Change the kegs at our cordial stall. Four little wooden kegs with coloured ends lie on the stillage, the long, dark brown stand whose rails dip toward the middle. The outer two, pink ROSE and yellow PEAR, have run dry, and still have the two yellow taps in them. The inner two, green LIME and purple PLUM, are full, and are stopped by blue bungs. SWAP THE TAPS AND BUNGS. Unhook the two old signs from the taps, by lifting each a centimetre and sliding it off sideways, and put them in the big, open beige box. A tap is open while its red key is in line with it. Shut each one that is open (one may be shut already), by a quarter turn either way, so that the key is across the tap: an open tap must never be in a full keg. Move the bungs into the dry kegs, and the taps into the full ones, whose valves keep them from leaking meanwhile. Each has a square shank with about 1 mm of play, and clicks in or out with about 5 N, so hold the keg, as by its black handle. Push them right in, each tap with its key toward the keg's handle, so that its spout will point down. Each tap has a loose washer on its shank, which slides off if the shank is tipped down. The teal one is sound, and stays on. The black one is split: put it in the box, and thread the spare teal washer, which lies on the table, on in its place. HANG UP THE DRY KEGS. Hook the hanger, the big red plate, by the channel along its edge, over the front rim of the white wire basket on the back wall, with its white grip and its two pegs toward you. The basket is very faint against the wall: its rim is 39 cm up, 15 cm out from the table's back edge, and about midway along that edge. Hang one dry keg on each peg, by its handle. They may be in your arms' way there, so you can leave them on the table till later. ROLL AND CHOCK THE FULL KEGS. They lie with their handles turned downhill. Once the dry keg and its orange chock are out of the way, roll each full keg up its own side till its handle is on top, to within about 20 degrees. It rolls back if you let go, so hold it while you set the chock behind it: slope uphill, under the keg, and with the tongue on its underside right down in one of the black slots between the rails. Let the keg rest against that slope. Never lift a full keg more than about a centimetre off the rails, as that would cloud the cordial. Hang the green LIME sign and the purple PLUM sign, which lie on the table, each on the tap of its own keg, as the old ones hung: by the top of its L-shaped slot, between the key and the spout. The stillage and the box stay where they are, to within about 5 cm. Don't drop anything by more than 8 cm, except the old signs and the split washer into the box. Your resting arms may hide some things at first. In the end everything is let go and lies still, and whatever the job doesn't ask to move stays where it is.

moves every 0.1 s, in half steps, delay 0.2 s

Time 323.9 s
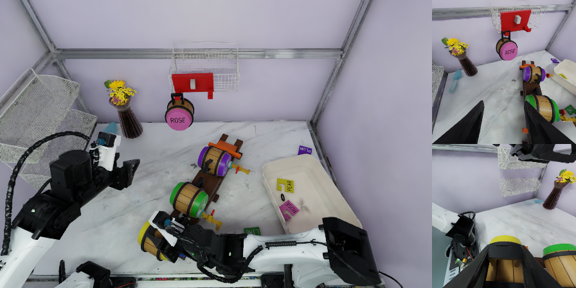C550 R458666309414527544545500589044 L439639352531543585594499466064

R506524500
R506518500
R506514500
R506512500
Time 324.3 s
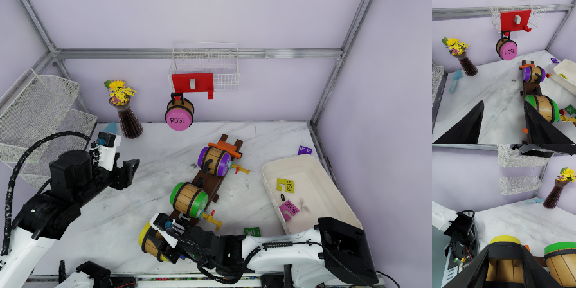C550 R458669309414527544545500589044 L439639352531543585594499466064

R508514499
R508514499
R506514500
R504510499
